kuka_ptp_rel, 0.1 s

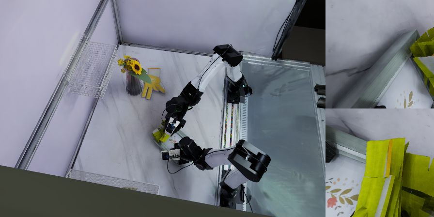R joints 47 112 73 -13 -6 -28, 323 70 49, 33 51 -80, 94 -28 21, 33. L joints -25 79 19 19 3 -51, 287 153 24, 64 -38 -67, 18 -78 61, 0. Camera 232 718 1264, 10 -54 -84, -98 -18 0

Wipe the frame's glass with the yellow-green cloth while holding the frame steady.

R: PTP_REL {A1 -0.06, A2 0.02, A3 0.01, A4 0.05, A5 0.00, A6 0.03}
R: GRIP(29.1)
